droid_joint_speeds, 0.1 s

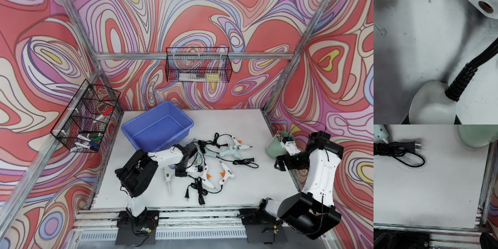R joints -37 70 72 -84 -8 -42, 181 -412 196, 20 2 -98, 8 -100 0, 93. L joints -44 104 63 -48 -1 51, 226 91 13, 1 1 -100, -100 6 0, 33. Camera -120 65 886, 63 -1 -77, -2 -100 0

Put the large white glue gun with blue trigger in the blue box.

[0.00, 0.00, 0.00, 0.00, 0.00, 0.00, 0.00, -0.02, -0.05, 0.04, -0.08, 0.00, -0.02, 1.00]
